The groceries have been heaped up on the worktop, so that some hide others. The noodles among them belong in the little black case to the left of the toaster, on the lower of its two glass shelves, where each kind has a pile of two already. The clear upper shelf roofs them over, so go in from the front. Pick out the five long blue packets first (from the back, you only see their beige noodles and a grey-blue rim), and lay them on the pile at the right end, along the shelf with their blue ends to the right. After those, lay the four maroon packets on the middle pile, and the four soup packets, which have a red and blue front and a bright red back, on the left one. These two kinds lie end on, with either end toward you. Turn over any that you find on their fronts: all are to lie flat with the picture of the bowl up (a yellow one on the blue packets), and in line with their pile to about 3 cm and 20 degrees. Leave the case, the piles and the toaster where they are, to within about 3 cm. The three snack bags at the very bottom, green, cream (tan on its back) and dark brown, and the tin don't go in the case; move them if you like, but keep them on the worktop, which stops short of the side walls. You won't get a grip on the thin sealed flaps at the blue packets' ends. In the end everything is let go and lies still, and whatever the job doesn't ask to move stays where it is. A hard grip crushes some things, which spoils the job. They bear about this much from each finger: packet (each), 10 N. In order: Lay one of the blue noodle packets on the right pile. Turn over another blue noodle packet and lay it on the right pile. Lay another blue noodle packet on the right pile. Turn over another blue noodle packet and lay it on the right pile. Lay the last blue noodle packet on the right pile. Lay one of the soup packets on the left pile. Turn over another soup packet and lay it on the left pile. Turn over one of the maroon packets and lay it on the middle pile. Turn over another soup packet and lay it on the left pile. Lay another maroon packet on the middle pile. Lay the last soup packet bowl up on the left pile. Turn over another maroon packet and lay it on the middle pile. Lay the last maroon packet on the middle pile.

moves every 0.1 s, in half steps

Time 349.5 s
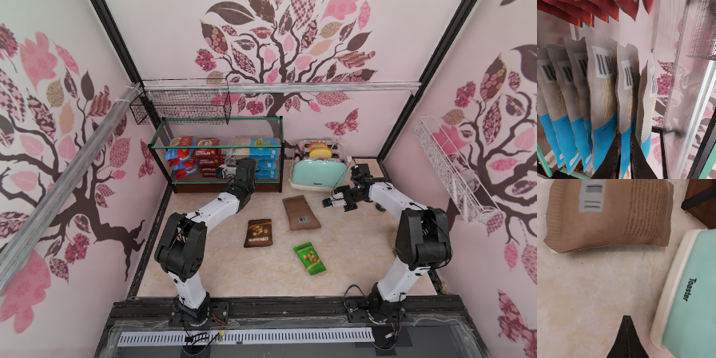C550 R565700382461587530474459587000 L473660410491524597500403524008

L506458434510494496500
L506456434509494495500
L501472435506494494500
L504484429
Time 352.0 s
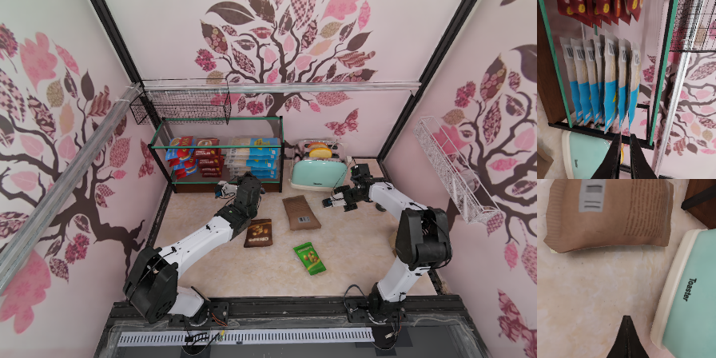C550 R565700382461587530474459587000 L477652386492521597498402521008

hold
hold
R500500500500500500540 L501498501500500500540
R500500500500500500540 L500498500500500500540
R500500500500500500540 L500498500500500500533
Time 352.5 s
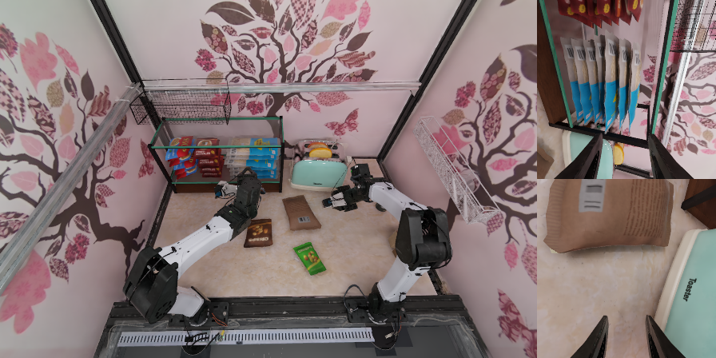C550 R565700382461587530474459587043 L477653386492521597498402521050

R500500500500500500521 L501498501500500500513
R500500500500500500513 L501498501500500500507
hold
hold
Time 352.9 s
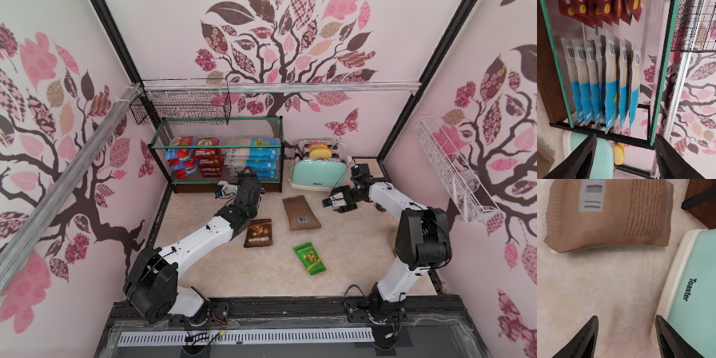C550 R565700382461587530474459587059 L477653386492522597498402521060

hold
L501496501
L501496501
L501496501
L501496501
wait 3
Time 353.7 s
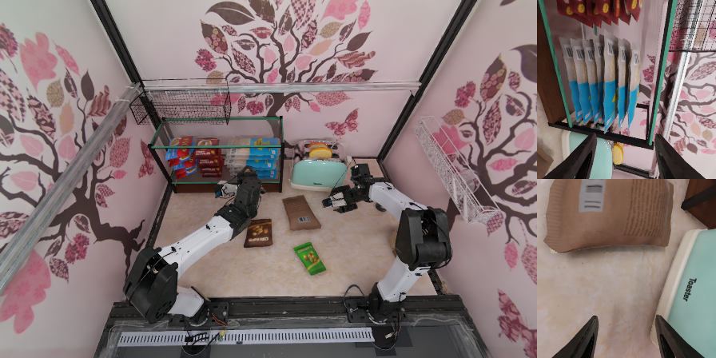C550 R565700382461587530474459587059 L477652386492521597498402521060

hold
hold
hold
hold
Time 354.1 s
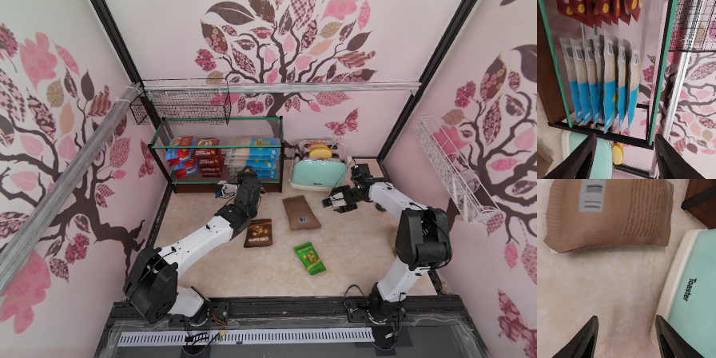C550 R565700382461587530474459587059 L477652386492521597498402521060

hold
hold
hold
hold
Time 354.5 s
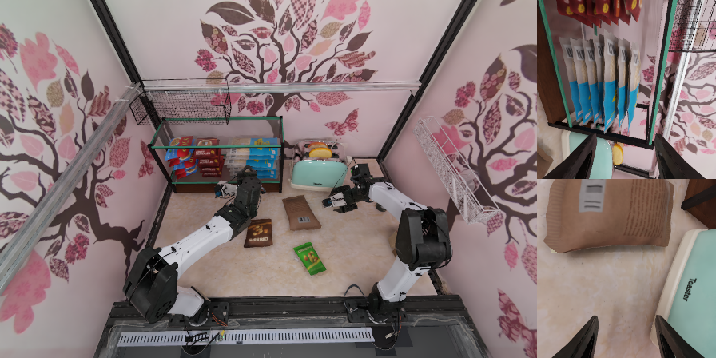C550 R565700382461587530474459587060 L477652386492521597498402521060

hold
hold
hold
hold
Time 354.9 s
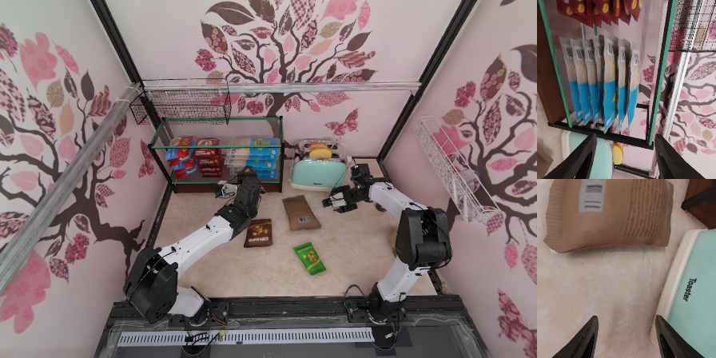C550 R565700382461587530474459587060 L477652386492521597498402521060

done
